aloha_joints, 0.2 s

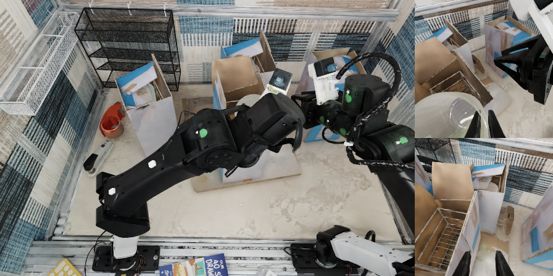R joints 21 60 81 -43 -1 0, 304 -189 384, 85 34 -41, 36 -93 -2, 26. L joints -76 109 144 -72 -41 -24, 217 -92 423, 77 -43 -47, -50 -87 -3, 9. Camera -138 40 861, 56 1 -83, -1 -100 -2
[-1.327, 1.908, 2.508, -1.251, -0.713, -0.419, 0.10, 0.373, 1.050, 1.406, -0.756, -0.014, 0.003, 0.28]

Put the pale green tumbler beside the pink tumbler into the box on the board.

[-1.279, 1.930, 2.520, -1.180, -0.727, -0.373, 0.00, 0.373, 1.050, 1.406, -0.756, -0.014, 0.003, 0.28]
